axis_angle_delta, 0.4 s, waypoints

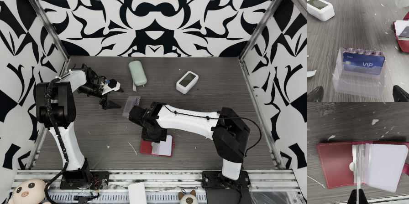R 164 4 74, -1 -3 -100, -13 -99 3, 2. L 367 177 98, -5 -86 -51, -100 5 1, 90. Camera -93 18 839, 51 -1 -86, 0 -100 1

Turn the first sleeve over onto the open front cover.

right position: 0.1 0.4 -2.3; rotation: -0.98 0.20 0.00 2.5; gripper: 0.0
left position: 0.0 0.0 0.0; rotation: -0.40 0.57 0.72 0.1; gripper: 9.1
